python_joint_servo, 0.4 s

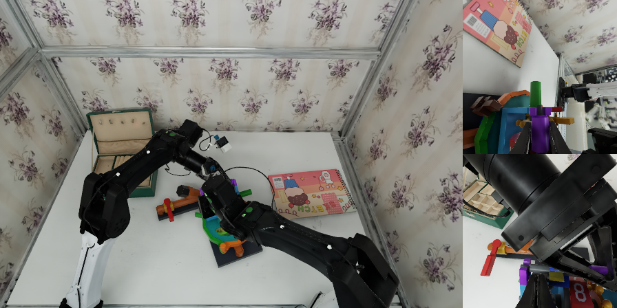R joints 48 88 60 -10 16 18, 322 -6 178, 72 39 -57, 42 -90 -8, 0. L joints -28 133 121 -61 62 9, 368 -59 173, -29 -85 -44, -59 -21 78, 16. Camera -113 -62 867, 65 -1 -76, 0 -100 2
right.servo_j([0.834, 1.528, 1.040, -0.174, 0.284, 0.316])
right.gripper.move(0.000)
left.servo_j([-0.491, 2.321, 2.111, -1.057, 1.090, 0.164])
left.gripper.move(0.016)

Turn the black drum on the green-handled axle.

right.servo_j([0.835, 1.534, 1.049, -0.196, 0.286, 0.310])
left.servo_j([-0.492, 2.320, 2.077, -1.030, 1.112, 0.147])
left.gripper.move(0.000)
